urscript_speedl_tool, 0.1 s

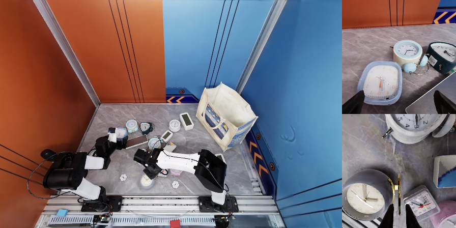R -98 830 273, -13 99 11, 67 0 74, 18. L -341 819 495, 16 40 90, 99 -2 -16, 94. Camera 901, 0 76 65, 100 0 0

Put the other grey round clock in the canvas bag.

speedl(in_tool([0.001, 0.003, 0.014, 0.00, 0.00, 0.00]), a=5) # right
rq_move(203) # right
speedl(in_tool([0.000, 0.000, 0.000, 0.00, 0.00, 0.00]), a=5) # left
rq_move(0) # left
